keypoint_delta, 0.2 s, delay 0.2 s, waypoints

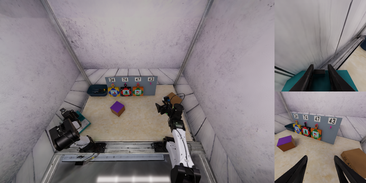R 191 639 429, -41 27 87, 90 1 43, 64. L -643 779 392, -74 39 55, 60 0 80, 34. Camera 893, 0 75 66, 100 0 0

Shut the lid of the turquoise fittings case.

R500499501496502498505503501 L502505497493504490503503503
